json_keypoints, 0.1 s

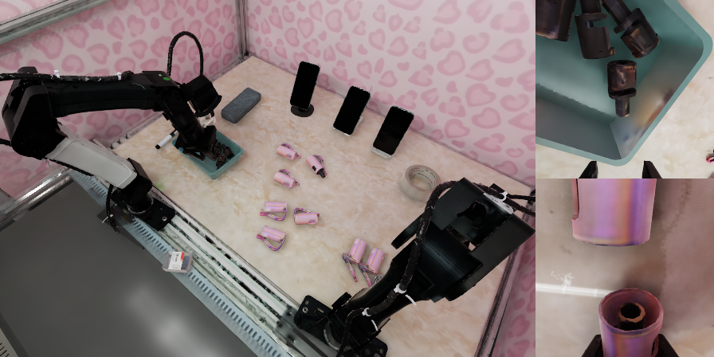R 286 -418 22, 5 0 -100, 2 -100 0, 31. L 195 205 88, 14 -22 -97, 38 -89 25, 28. Camera -169 -224 733, 49 31 -81, 53 -84 0
{"right": {"points": [280.4, -417.8, 141.6, 285.7, -392.7, 21.7, 286.5, -443.2, 21.8]}, "left": {"points": [177.9, 230.7, 204.2, 203.7, 183.4, 94.4, 185.5, 225.8, 82.2]}}

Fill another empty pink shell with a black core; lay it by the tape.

{"right": {"points": [279.1, -418.2, 139.7, 280.0, -406.7, 19.8, 280.1, -426.7, 19.6]}, "left": {"points": [175.0, 231.5, 197.7, 196.5, 184.2, 86.8, 176.9, 227.4, 75.3]}}
